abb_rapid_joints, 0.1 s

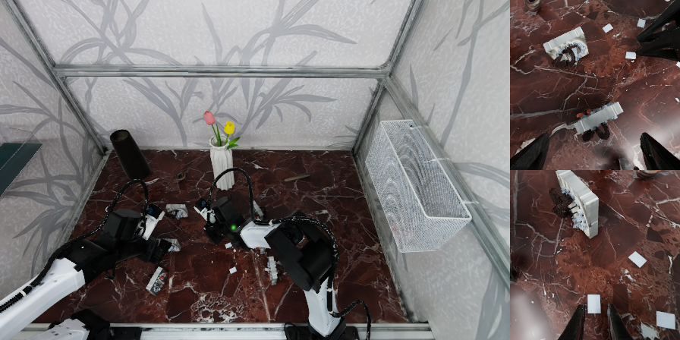R joints 43 112 59 11 -7 -8, 342 45 41, 44 60 -67, 81 -59 0, 24. L joints -25 58 37 -31 -1 2, 252 186 115, 54 -24 -81, -44 -89 -3, 86. Camera -102 -110 867, 64 -1 -76, 0 -100 1
T_ROB_R: MoveAbsJ [42.9,112.3,58.8,10.7,-7.4,-8.3], vmax, fine, tool0;
T_ROB_R: g_MoveTo 23.7;
T_ROB_L: MoveAbsJ [-25.2,58.0,36.7,-30.6,-1.2,2.0], vmax, fine, tool0;
T_ROB_L: g_MoveTo 86.4;

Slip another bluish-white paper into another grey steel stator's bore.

T_ROB_R: g_MoveTo 24.7;
T_ROB_L: MoveAbsJ [-20.3,56.4,36.1,-37.6,12.8,20.4], vmax, fine, tool0;
T_ROB_L: g_MoveTo 87.7;
